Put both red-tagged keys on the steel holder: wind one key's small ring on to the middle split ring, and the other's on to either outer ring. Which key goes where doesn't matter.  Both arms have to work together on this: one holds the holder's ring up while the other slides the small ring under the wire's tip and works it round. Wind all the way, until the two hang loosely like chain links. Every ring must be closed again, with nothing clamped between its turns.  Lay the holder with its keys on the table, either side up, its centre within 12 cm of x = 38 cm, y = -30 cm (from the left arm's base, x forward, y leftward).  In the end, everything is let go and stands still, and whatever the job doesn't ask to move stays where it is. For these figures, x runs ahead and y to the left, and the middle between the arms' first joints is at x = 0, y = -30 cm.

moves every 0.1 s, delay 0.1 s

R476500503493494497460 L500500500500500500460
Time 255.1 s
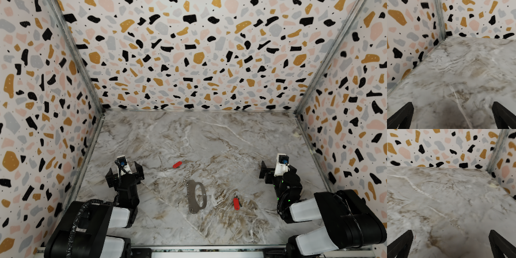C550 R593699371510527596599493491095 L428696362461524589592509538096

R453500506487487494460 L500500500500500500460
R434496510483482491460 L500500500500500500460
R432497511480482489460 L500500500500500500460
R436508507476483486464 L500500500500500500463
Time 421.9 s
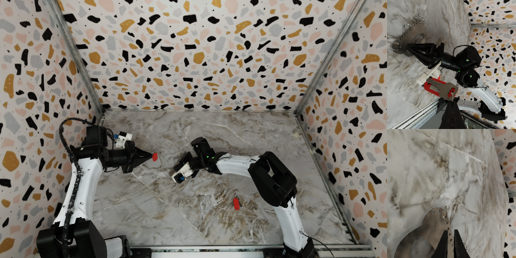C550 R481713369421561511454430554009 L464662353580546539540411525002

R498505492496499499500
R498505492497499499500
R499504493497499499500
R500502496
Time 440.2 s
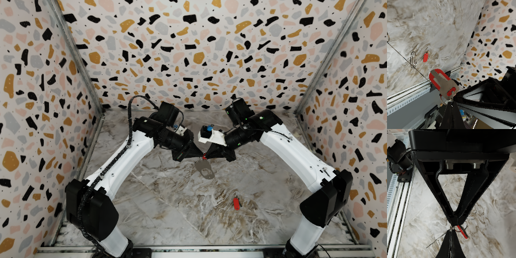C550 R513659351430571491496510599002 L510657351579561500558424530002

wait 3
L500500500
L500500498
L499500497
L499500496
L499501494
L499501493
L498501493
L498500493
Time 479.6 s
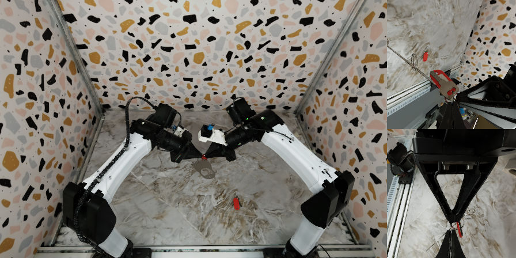C550 R513657351429570491496509600002 L509657350581559500556424534002

R502508502499500497500 L510493494474489496500
R502508501499500497500 L510493494473488496500
R502508501499501497500 L510493494473488496500
R502508501 L510493494472488495500
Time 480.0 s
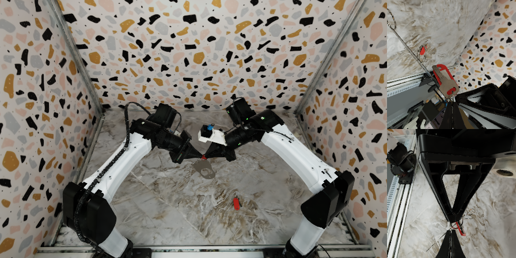C550 R513657351429570491496509600002 L509657350580560500550433556002

R502508502 L510493494472488495500
R502507501 L510493494472488495500
R502507501 L510493494472488495500
R502507501 L510492493472488495500
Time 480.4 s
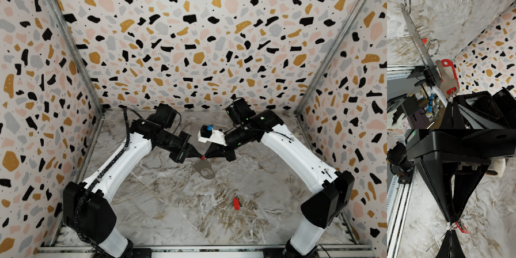C550 R513657351430570491496509600002 L509657350580560499540448575002

R502506501 L510492493471487495500
R502506501 L509492493471487495500
R502506501 L509492493477492494500
R502506501 L510492493484496494500
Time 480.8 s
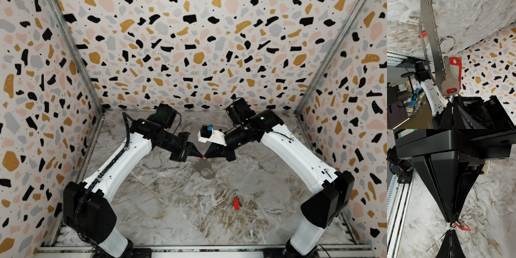C550 R513657351430571491496508600002 L509657350580560499528465589002

R502506501 L510492493489500494500
R502505500 L510491493492501494500
R502505501 L510491493493502494500
R502504501 L510490494494503493500
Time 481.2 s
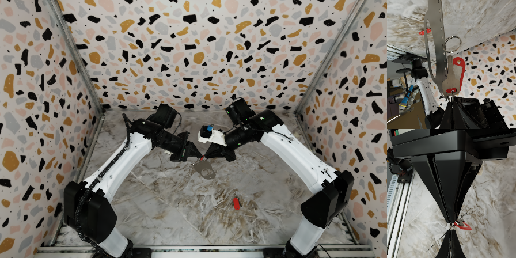C550 R513658351430571491496509600002 L509658350580560498525470592002

R501504500 L509490494496503493500
R501502500 L509489493497504493500
L508488493499504493500
L507487493500504494500
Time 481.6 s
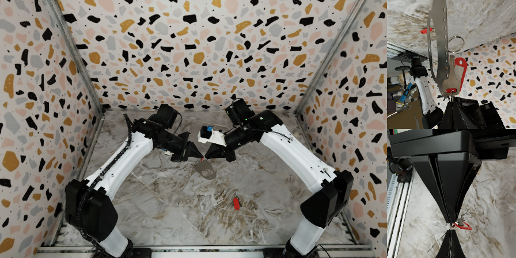C550 R513659351431571491497510599002 L510658350580560497523473593002

L507488494500504494500
L507488494501504494500
L506488495501504494500
L506489495501503495500
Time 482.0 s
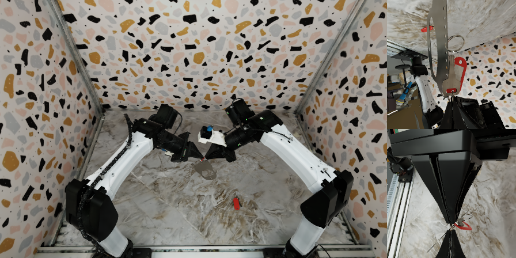C550 R513659350431571490497511599002 L510658349581559496524474594002

R499500502 L505489496501503496500
R500501503 L505490497501503496500
R500501504 L504491497502502496500
R500501504 L504491497502502496500
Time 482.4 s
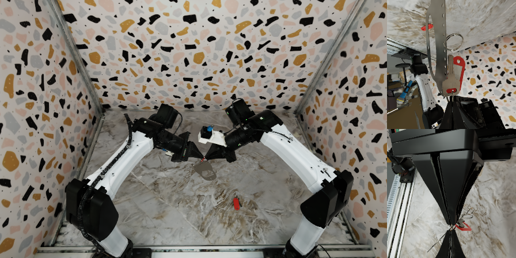C550 R513659350430571489496511599002 L510658349581558495524475594002

R499501503 L504491496502502496500
R499501503 L504491496502502496500
R499501503 L503492496502502496500
R499501503 L502493496502502496500
R499501503 L502494496502503496500
R499501503 L501495496502503496500
R499501503 L500495495502502496500
R499501503 L499496495502502496500
R499501503 L498497495502502496500
R499501504 L497498495502502496500
R499500504 L496498496503502497500
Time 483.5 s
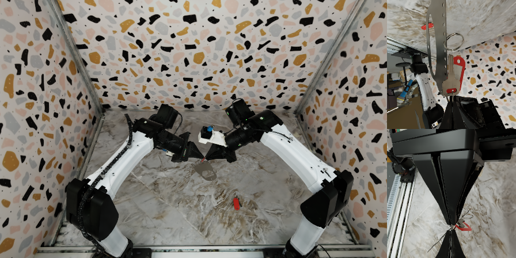C550 R514659350431571489497512599002 L510658349582557494524475594002

R499500505 L495499496503502497500
R498500505 L494500495503502498500
R499500505 L493500495503501498500
R499500505 L493500495
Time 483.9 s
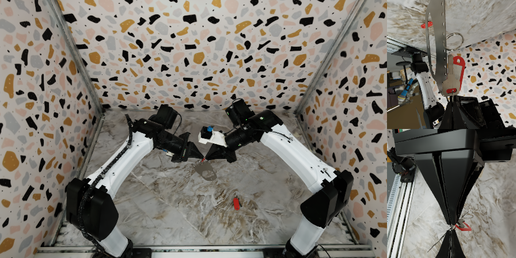C550 R514659350431571489497512599002 L510658349583556494525474593002

R498500505 L493500495
R498500505 L493500495
R499500505 L493500495
R499500505 L493500495
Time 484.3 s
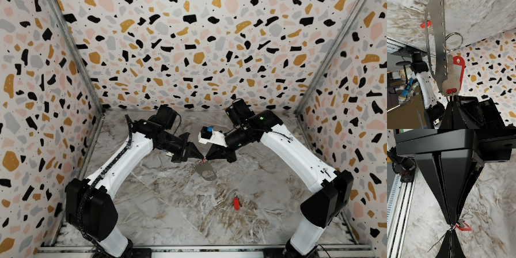C550 R514659350431571489497512599002 L510658349583555494525473593002

R498500505 L493500495
R499500505 L493500495
R498500505 L493500495
R498500505 L493501495
R498500505 L492502495
R499500505 L491503495
R499500505 L490504495
R498500505 L489505495
R498500505 L489505495
